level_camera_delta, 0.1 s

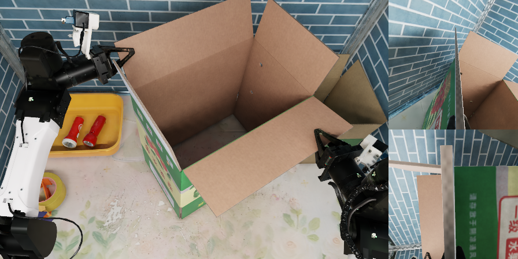R 307 564 339, -26 15 95, 7 99 -13, 5. L -132 491 507, 85 3 53, 49 -44 -75, 5. Camera 963, 3 85 52, 100 -4 0

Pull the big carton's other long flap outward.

R500500500500500500495 L498493500503499499495
